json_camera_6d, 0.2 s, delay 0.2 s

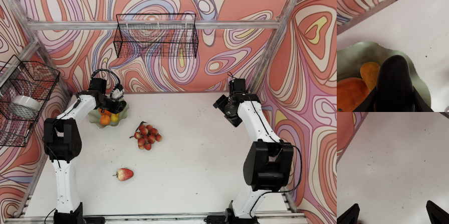R 268 6 894, 2 18 98, 69 71 -14, 95. L -274 -25 1037, 29 16 94, 85 40 -33, 43. Camera 883, -1 -63 -78
{"right": {"position": [0.268, 0.006, 0.894], "rotation": [0.727, -0.678, 0.107, 0.687, 0.713, -0.140], "gripper": 0.095}, "left": {"position": [-0.274, -0.025, 1.037], "rotation": [0.428, -0.904, 0.021, 0.855, 0.397, -0.334], "gripper": 0.043}}

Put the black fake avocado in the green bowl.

{"right": {"position": [0.268, 0.006, 0.894], "rotation": [0.727, -0.679, 0.107, 0.687, 0.713, -0.141], "gripper": 0.094}, "left": {"position": [-0.275, -0.019, 1.047], "rotation": [0.429, -0.903, 0.030, 0.852, 0.393, -0.345], "gripper": 0.000}}
